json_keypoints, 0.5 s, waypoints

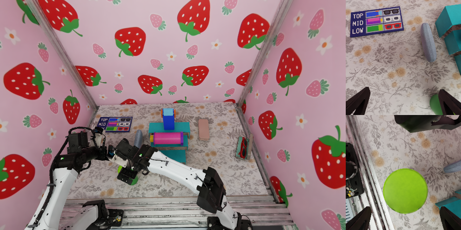R 180 178 192, 13 48 -87, 97 -25 0, 96. L 273 325 200, 64 -6 -77, -10 -99 0, 96. Camera -77 -64 900, 64 6 -76, 7 -100 -2
{"right": {"points": [164.7, 121.0, 296.0, 124.2, 192.8, 191.4, 236.1, 163.6, 191.9]}, "left": {"points": [196.0, 333.1, 291.8, 266.7, 267.7, 199.7, 278.4, 383.0, 199.7]}}

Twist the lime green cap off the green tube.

{"right": {"points": [170.3, 140.4, 268.3, 129.6, 213.6, 164.6, 242.1, 184.3, 164.9]}, "left": {"points": [195.9, 333.1, 291.7, 266.4, 267.7, 199.4, 278.0, 382.9, 199.3]}}
